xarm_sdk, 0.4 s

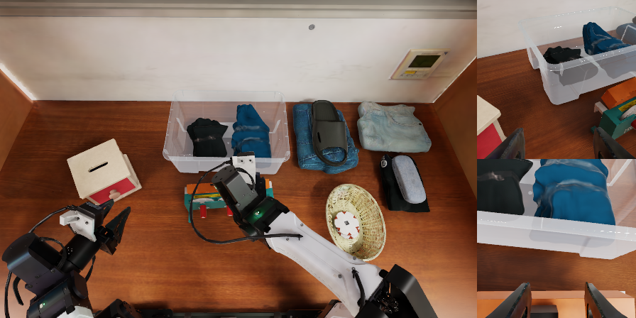R 358 -38 165, 76 -1 -65, 7 -99 9, 33. L 250 265 219, 88 -39 -27, -40 -92 1, 45. Camera 60 -15 820, 47 -1 -88, 0 -100 1
right.set_servo_cartesian([357.5, -38.1, 165.4, 171.9, -48.7, 10.2])
right.set_gripper_position(294)
left.set_servo_cartesian([249.7, 264.9, 218.8, 178.2, -74.5, -22.0])
left.set_gripper_position(397)

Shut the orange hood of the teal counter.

right.set_servo_cartesian([382.4, -22.5, 172.8, 180.0, -17.4, 4.2])
right.set_gripper_position(0)
left.set_servo_cartesian([249.6, 264.9, 218.9, 178.4, -74.6, -22.3])
left.set_gripper_position(406)
